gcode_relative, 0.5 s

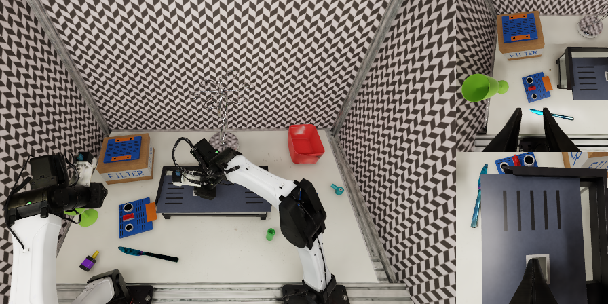R 305 73 144, 6 46 -88, 100 -2 6, 0. L 237 348 265, 57 0 -82, 1 -100 0, 30. Camera -119 -37 889, 63 0 -78, 0 -100 -1

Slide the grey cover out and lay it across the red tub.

T1 G91 G1 X0.8 Y0.3 Z1.0 A0.3 B-0.2 C0.0 S0.0
T2 G91 G1 X0.0 Y0.0 Z0.0 A0.0 B0.0 C0.0 S30.1
